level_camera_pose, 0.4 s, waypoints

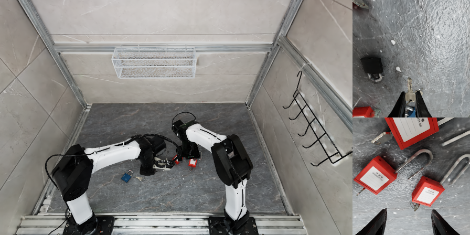R 60 820 410, 4 100 -7, 99 -3 15, 58. L -128 817 348, 1 100 0, 0 0 -100, 16. Camera 880, 0 76 65, 100 0 0
R515705353504600493599497515058 L468704337501600500500500400016

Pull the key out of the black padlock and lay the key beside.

R522703355500600500599500485058 L467714337499600500501500400009
